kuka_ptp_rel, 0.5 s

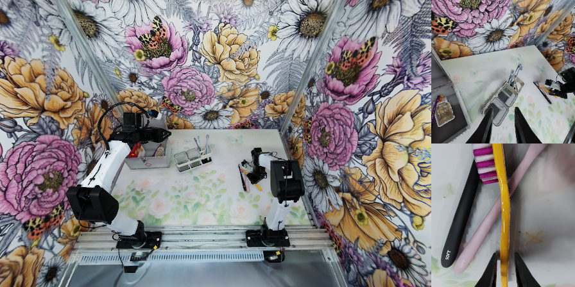R joints 2 106 61 -46 0 -33, 302 -292 13, -2 0 -100, 57 -82 -1, 24. L joints -3 90 89 -39 32 2, 424 188 309, 61 -58 -54, -48 -81 33, 29. Camera -149 -51 902, 65 -1 -76, -1 -100 0

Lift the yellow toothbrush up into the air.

L: PTP_REL {A1 -1.16, A2 -0.79, A3 -0.14, A4 1.61, A5 1.14, A6 -2.75}
L: GRIP(30.4)
